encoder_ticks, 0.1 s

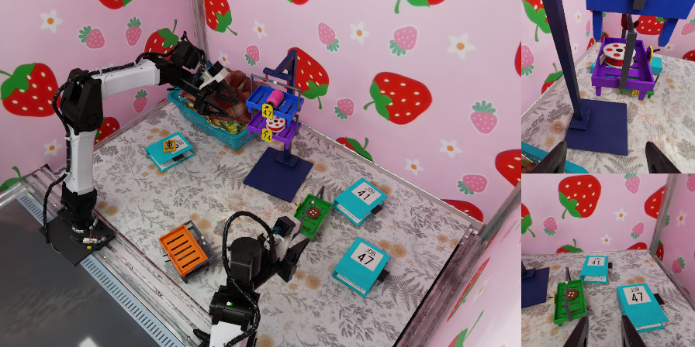R joints 28 24 20 -7 33 6, 252 -274 228, 98 -9 -17, -10 -100 0, 29. L joints -2 113 98 -35 63 44, 465 146 247, 27 -90 -34, -95 -31 5, 69. Camera -173 -534 1025, 49 43 -76, 65 -76 -1
2372,2320,2271,1968,2425,2115,29,2024,3331,3158,1655,2766,2543,69

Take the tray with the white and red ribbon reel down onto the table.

2372,2320,2271,1968,2425,2115,30,2000,3327,3155,1760,2827,2475,68
